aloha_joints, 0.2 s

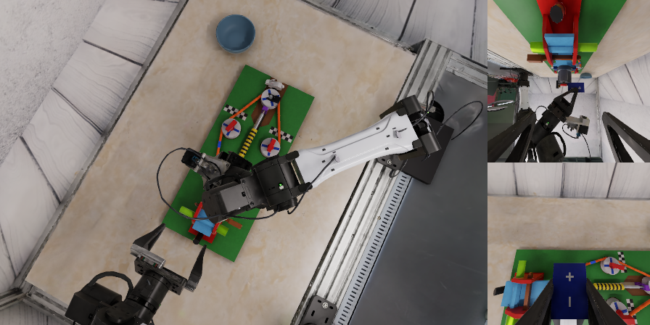R joints 49 127 120 -54 29 40, 416 42 175, 65 0 -76, 1 -100 1, 40. L joints 5 121 115 -91 55 -82, 396 203 214, 1 -83 -56, 100 1 0, 92. Camera 318 72 845, 6 -12 -99, -89 -46 0
[0.089, 2.118, 2.012, -1.589, 0.966, -1.430, 0.99, 0.854, 2.208, 2.088, -0.942, 0.504, 0.692, 0.43]

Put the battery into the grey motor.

[0.089, 2.118, 2.012, -1.589, 0.966, -1.430, 1.00, 0.865, 2.193, 2.061, -0.927, 0.517, 0.693, 0.00]
